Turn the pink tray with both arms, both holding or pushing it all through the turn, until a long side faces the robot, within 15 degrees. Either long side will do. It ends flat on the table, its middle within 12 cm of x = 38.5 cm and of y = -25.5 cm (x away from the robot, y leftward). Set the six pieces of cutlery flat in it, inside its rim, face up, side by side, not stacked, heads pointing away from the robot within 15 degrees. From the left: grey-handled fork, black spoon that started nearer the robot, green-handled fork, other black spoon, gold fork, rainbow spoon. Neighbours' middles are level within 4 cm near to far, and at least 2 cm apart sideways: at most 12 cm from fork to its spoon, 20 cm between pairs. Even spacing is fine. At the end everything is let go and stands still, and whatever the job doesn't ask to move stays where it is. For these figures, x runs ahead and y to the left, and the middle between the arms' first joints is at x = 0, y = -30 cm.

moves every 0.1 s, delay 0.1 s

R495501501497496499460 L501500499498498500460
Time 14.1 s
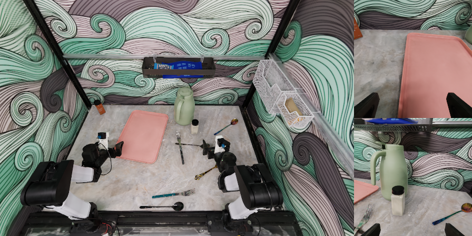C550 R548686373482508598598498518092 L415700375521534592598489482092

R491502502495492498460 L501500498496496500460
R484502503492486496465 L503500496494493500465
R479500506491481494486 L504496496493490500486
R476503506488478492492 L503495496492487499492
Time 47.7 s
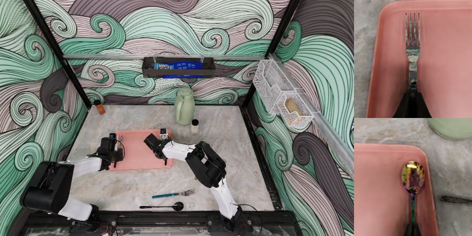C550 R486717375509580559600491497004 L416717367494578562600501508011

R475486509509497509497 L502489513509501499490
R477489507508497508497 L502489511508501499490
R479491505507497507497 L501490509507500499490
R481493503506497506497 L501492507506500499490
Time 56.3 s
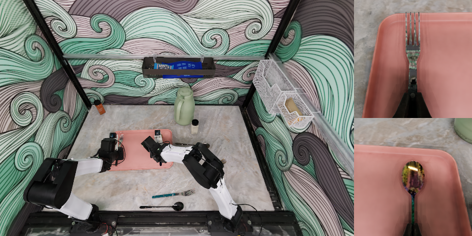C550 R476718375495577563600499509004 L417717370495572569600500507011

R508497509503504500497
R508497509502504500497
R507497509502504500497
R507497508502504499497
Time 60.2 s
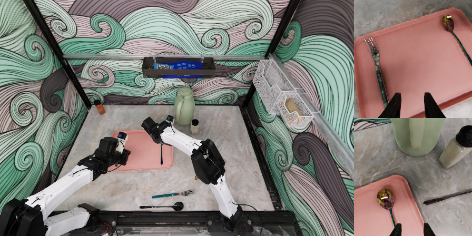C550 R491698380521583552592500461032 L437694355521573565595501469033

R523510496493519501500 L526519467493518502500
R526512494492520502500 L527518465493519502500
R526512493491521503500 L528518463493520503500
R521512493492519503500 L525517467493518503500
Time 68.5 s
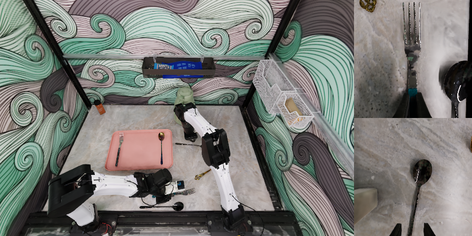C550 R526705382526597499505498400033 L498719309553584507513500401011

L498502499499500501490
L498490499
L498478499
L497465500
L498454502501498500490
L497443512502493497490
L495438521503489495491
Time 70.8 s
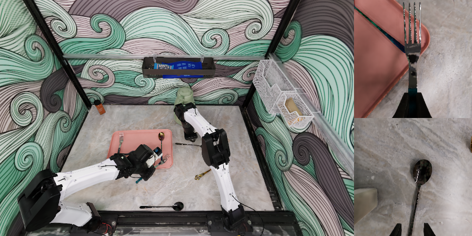C550 R526705382526597499505498400033 L470703336533589532573498432011

L478482540508476496490
L483482535508480496490
L480482540508477497490
L480481543509476497490
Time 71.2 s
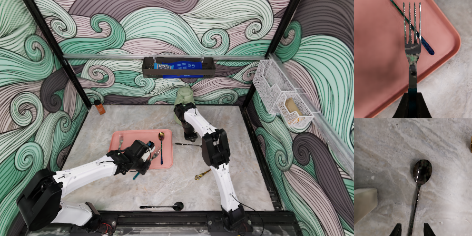C550 R526705382526597499505498400033 L463704343526589538585499447011

L485480538509480497490
L480479542509477497490
L478479544509476497490
L482479539509480497490
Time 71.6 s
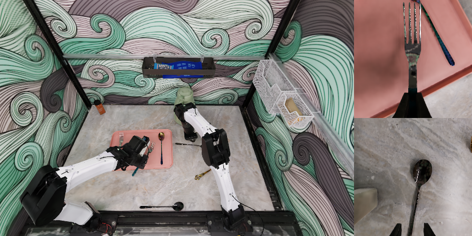C550 R526705382526597499505498400033 L457704350518589542593499462011

L478481540509477498490
L476483541509475499490
L481482537509479499490
L477490538509478499490
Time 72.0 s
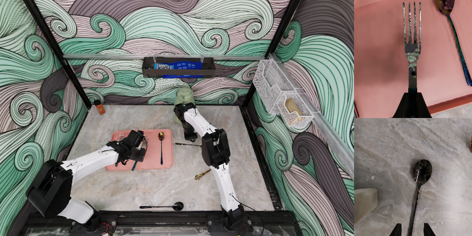C550 R526705382526597499505498400033 L451704358509589545598500480011

L477497537509479499490
L479499537510480499490
L485501534511484499490
L493498530513488498490
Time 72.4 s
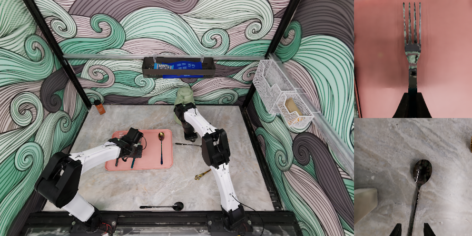C550 R526705382526597499505498400033 L444710363499590543600502497011

L497498526513491498490
L496501522511493498490
L494500518510493499490
L495497518510494499490
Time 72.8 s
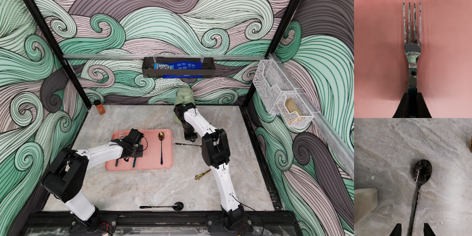C550 R526705382526597499505498400033 L444715366498589545600502501011

L496495518510494499490
L496495517510495499490
L495496516509495499490
L495497514508495500490
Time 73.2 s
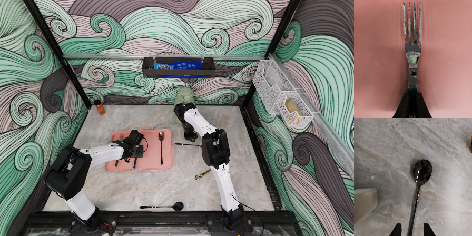C550 R526705382526597499505498400033 L444717367499588547600501502011

L494498512507495500490
L494498510506495500490
L493497508506495501490
L493497508505496501490
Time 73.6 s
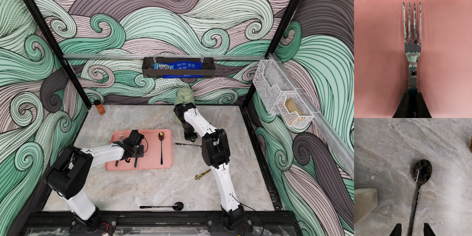C550 R526705382526597499505498400033 L445717369499587549600500502011

L493496507504496501490
L493496506504496501490
L493496506504496501490
L493496506504496501490
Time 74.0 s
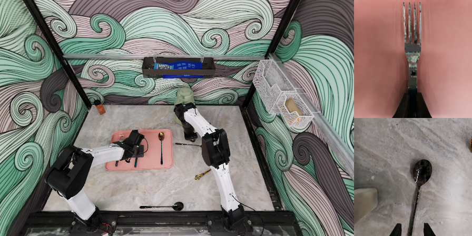C550 R526705382526597499505498400033 L444718369499586550600500503011

L494496505503496501490
L496496505503497500490
L499496504
L501496503
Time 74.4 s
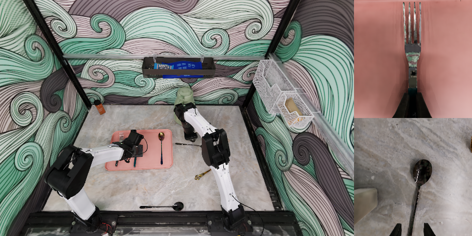C550 R526705382526597499505498400033 L442718370496586551600501506011

L503496503
L503496503
L503497502
L502497502
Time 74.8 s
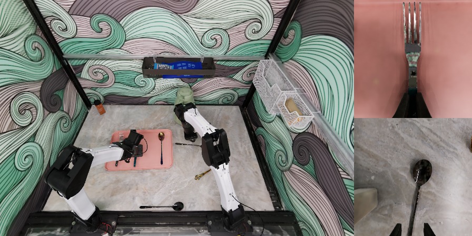C550 R526705382526597499505498400033 L442717370496585552600501507011

L502497501
L502498501
L502498501
L501498501
L501498501
L501498501
L501498500
L501498501
L501498501
L501498501
R500502500 L501486501500501500523
R500504499 L501474501500501500523
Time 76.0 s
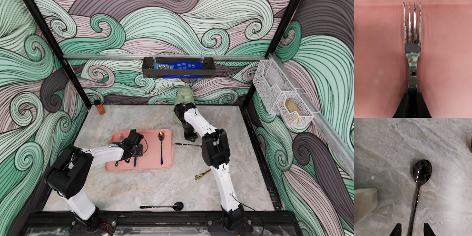C550 R526705382526596499505498400033 L442717370496585552600500507012

R500506499 L501462500500501500519
R500507500501501501500 L502457497
R499507502 L503462485497507501500
R499507503502502501500 L504469475495511503500
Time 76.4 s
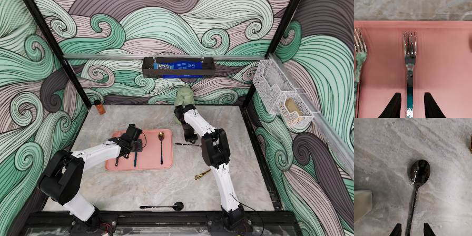C550 R527708381527596497505496400033 L443705373498582557600498507033

R498505504503502502500 L510481463494518503500
R498505503503502502500 L517489457495524503500
R499507502502502501500 L520501452495528503500
R498506503503503502500 L519512448494530504500
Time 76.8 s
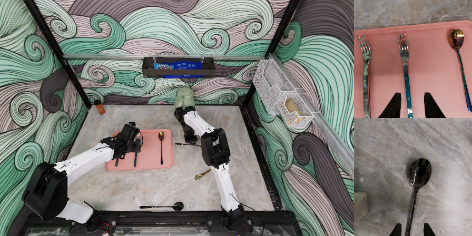C550 R527711381527596497504496400033 L447695365506582558600498492033

R498505504503503502500 L519517448494530504500
R498507503503503502500 L521515450495530504500
R498506503503503502500 L522513451496531503500
R498507503502503502500 L522512452497531502500
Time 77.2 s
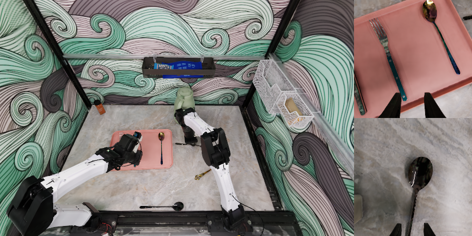C550 R527714380527596497503496400033 L453697351520583552594499466033

R498505503502503502500 L520512452496530502500
R498505503502502502500 L520513451496530503500
R498506502 L521512451497530503500
R498506501 L520513450497531503500
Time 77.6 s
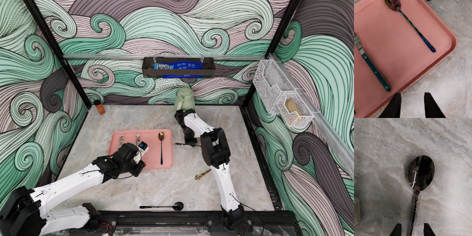C550 R527716381527596497503497400033 L459697339533583545581500441033

R497505502 L518514450497530503500
R497504502 L517513450496530503500
R497503502 L517514450496530503500
R497503502 L516513449496530503500
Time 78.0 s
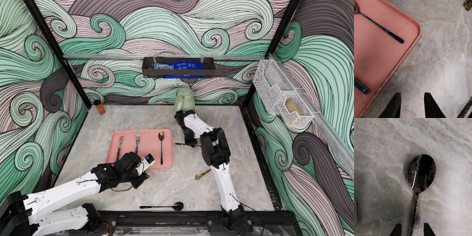C550 R527717381527596498503497400033 L466699325544583535561501421033

R498504501 L515514449497530503500
R498504501 L515513449497529503500
R498504500 L509511463497521502500
R498503501 L507511467497519502500
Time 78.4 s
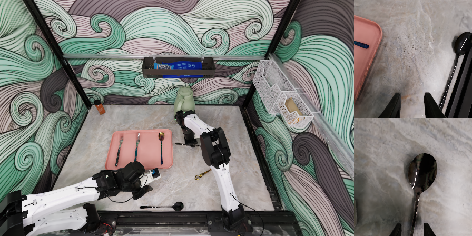C550 R527718381527596498503497400033 L473700312551583521537501407033

R498503501 L506511470497518502500
R498503501 L507510468497519502500
R498503501 L505509474497515502500
R498504500 L504510478497513502500
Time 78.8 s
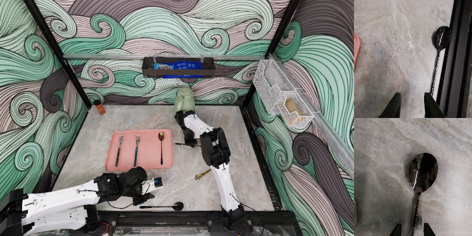C550 R527718381527596499503498400033 L475701305554583513522501402033

R498504499 L503510480497512503500
R499503499 L503511480497511503500
R498502500 L502509482498510502500
R498502500 L502508484498509502500
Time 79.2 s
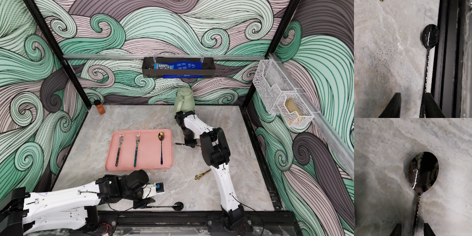C550 R527719381526596499502498400033 L477702301554584508513501401033

R498502500 L502508486498508502500
R498502500 L502508486497508502500
R499502500 L502508487497507501500
R499503499 L502507487497507501500
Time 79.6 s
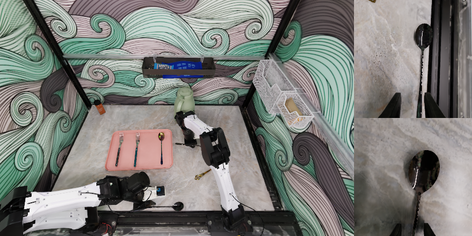C550 R527720381526597499502498400033 L478702299553584506509501400033

R500503499 L503507487498507501500
R500503499 L502507488498507501500
R499503499 L501507490498505502500
R500503499 L500507492497504502500
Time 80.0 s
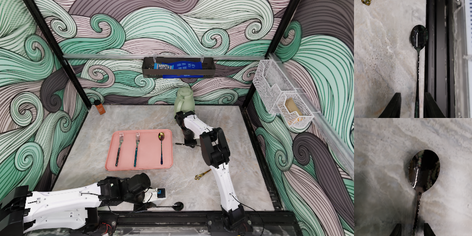C550 R527720381526597499502498400033 L478702297554584504506501400033

R500503499 L499507493497504502500
R500503499 L499506493497504501500
R500503499 L499506493498504501500
R500503499 L499505495498503501500
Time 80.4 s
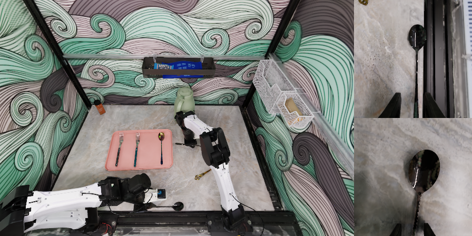C550 R527720381526597499501498400033 L479703296554584503504501400033

R500503499 L499505496
R500503499 L499504497
R500503499 L499502498
R500503499
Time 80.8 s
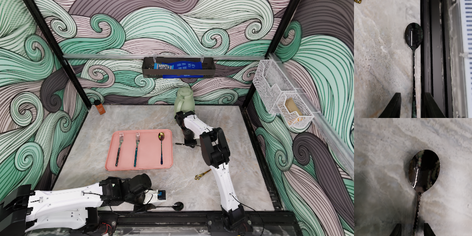C550 R527720381526597499501498400033 L478704295553585500502499400033

R500503499
R500503499
R500503499500501500467
R500503499500501500467
R500503496499500500486
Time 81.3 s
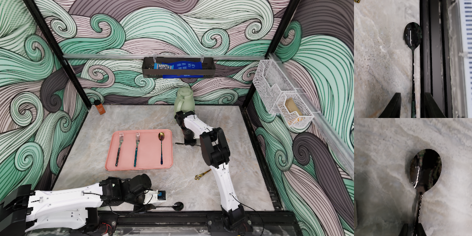C550 R527720382526597500501500400009 L478704295553585500502499400033

R500503495
R500503495
R500503495
R500491495
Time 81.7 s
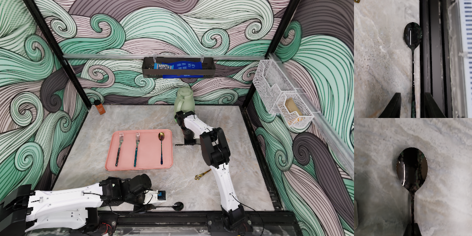C550 R527720382525597500501500400004 L478704295553585500502499400033

R500479495
R500467495
R498454497
R490447499501494500497
R484445495502489500497
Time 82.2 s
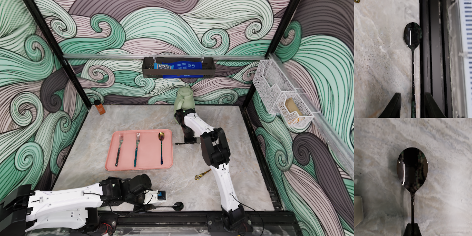C550 R526714382525597499501499400004 L478704295553585500502499400033

R475455490502482499497
R466462487503476499497
R460468489506472500497
R459469494508471501497
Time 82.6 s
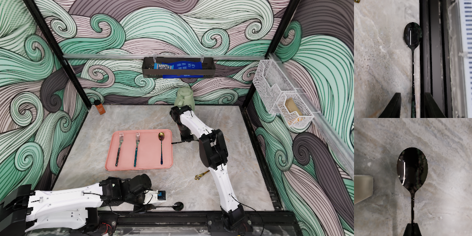C550 R519708380525597501514497401004 L478704295553585500502499400033

R461472498510471502497
R461476501510471502497
R461479501510470503497
R459478502511470504497
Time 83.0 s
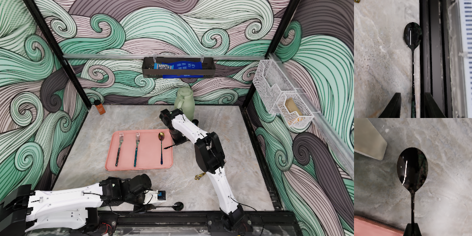C550 R507706376522597509540500408004 L478704295553585500502499400033

R457477501511470505497
R455475502512470506497
R453474502512470507497
R453475502511470507497
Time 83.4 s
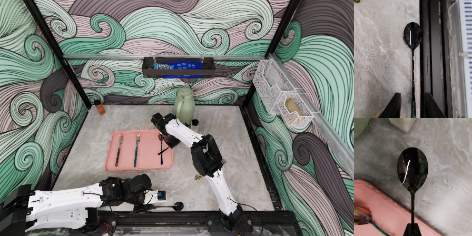C550 R496707375515597518563504422004 L478704295553585500502499400033

R452475502510470508497
R451475501509470509497
R449475499508469509497
R448476498508469510497
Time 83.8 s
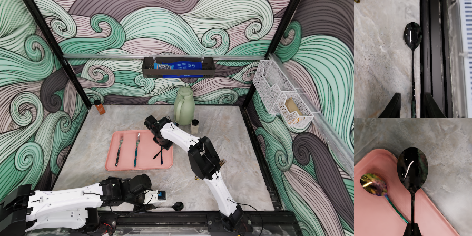C550 R485707373506597523581509441004 L478704295553585500502499400033

R446476499508469510497
R444477500508469511497
R443479502507469511497
R443485501506469510497
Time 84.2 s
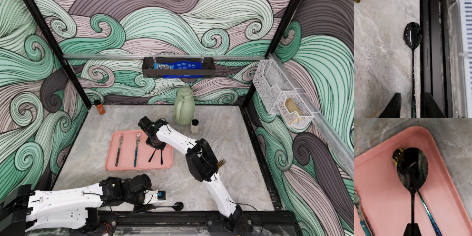C550 R472705371493597525592516465004 L478704295553585500502499400033

R445497504505469509497
R449503506505471509497
R459500507505477508497
R469500510505484507497
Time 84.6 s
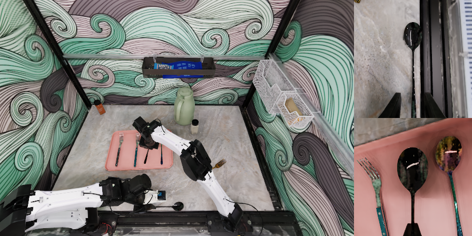C550 R461709371482596521597520488004 L478704295553585500502499400033

R476497513506489507497
R479496515506492507497
R482496515506494507497
R483493514506495507497
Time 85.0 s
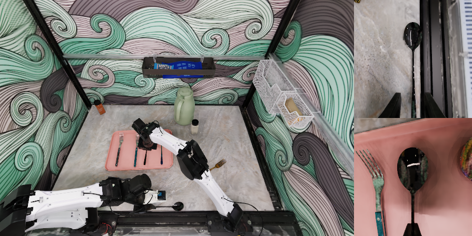C550 R457715372480596519598521497004 L478704295553585500502499400033

R485491514506496507497
R487491514506497506497
R488493513505497505497
R488496511505498505497
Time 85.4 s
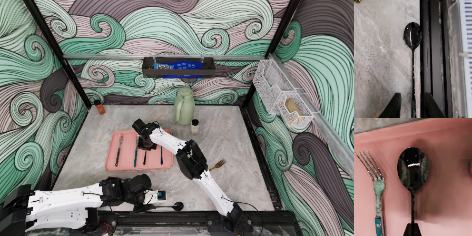C550 R456717373478596519597523499004 L478704295553585500502499400033

R488496510505498505497
R488494509505498505497
R490495508504498504497
R491495507504498504497
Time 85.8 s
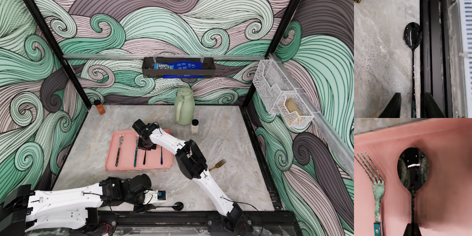C550 R455718374477595520597524499004 L478704295553585500502499400033

R491494506504498504497
R492494506504498504497
R493493505503498503497
R494493504503498503497
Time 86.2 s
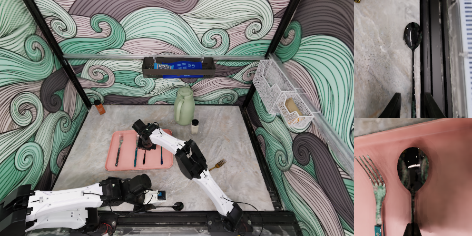C550 R454718375476595521597525499004 L478704295553585500502499400033

R494493503502498502497
R495493503502498502497
R496493503502498502497
R496493503
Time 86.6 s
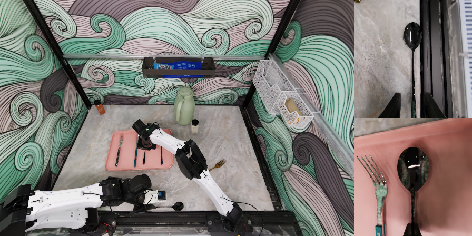C550 R454718375475594521597525501004 L478704295553585500502499400033

R496493503
R497494503
R498494502
R498495502
